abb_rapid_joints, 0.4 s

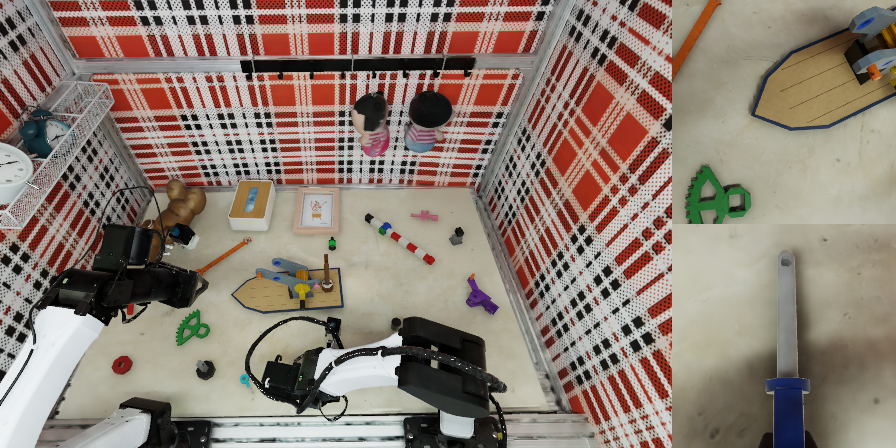R joints 79 102 54 -43 33 91, 150 -48 32, 54 -12 -83, -23 -97 0, 10. L joints -9 58 62 -60 11 7, 250 231 234, 51 -28 -82, -37 -93 8, 42. Camera -133 -64 879, 64 0 -77, -1 -100 -1
T_ROB_R: MoveAbsJ [78.7,102.1,53.6,-42.5,33.4,91.2], vmax, fine, tool0;
T_ROB_R: g_MoveTo 10.4;
T_ROB_L: MoveAbsJ [-9.2,58.1,62.5,-60.1,11.1,7.3], vmax, fine, tool0;
T_ROB_L: g_MoveTo 41.8;

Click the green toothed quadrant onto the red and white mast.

T_ROB_R: MoveAbsJ [78.9,104.9,52.0,-40.5,38.5,94.0], vmax, fine, tool0;
T_ROB_R: g_MoveTo 0.0;
T_ROB_L: MoveAbsJ [-8.5,58.2,61.2,-63.6,8.4,14.3], vmax, fine, tool0;
T_ROB_L: g_MoveTo 41.9;
